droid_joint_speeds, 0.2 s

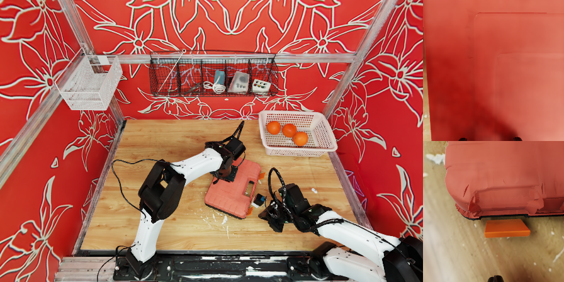R joints 30 62 19 -17 -22 -29, 175 -133 45, 24 56 -79, 91 -42 -2, 0. L joints -43 119 93 -49 -6 -19, 342 8 71, 25 -9 -96, -38 -92 -2, 29. Camera -131 63 876, 64 0 -77, 0 -100 0

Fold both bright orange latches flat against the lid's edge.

[-0.01, 0.01, 0.00, -0.01, 0.00, 0.00, 1.00, 0.00, 0.00, 0.00, 0.00, 0.00, 0.00, 0.70]
